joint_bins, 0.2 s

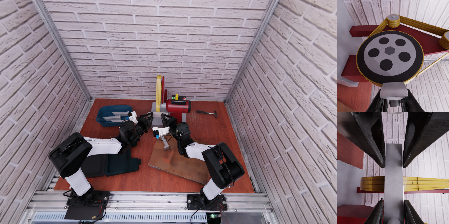R joints 29 92 37 54 -8 -89, 395 -62 215, 80 59 -3, 3 0 100, 27. L joints -38 99 45 53 -6 -88, 399 9 215, 85 -53 -2, 0 -3 100, 28. Camera -132 -80 887, 65 -1 -76, 2 -100 3

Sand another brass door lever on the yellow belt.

128 127 128 127 128 128 0 128 128 128 128 128 128 72
